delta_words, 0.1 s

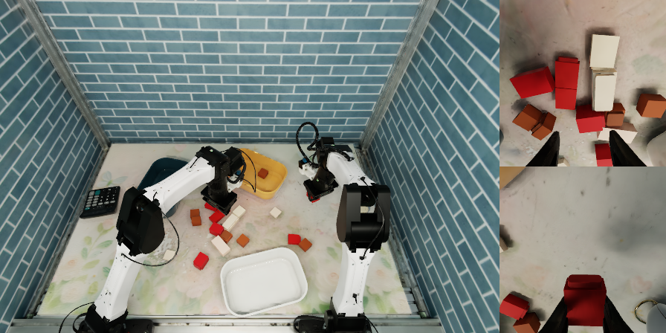R 234 823 548, -6 100 7, 89 2 46, 31. L -93 808 489, 0 100 -1, 81 -1 -59, 49. Camera 901, 0 77 64, 100 -1 0

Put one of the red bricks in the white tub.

R left 32 up 37 near 73 cw 6 tipright 1 close 15 L right 33 down 24 near 7 tipaway 1 open 1
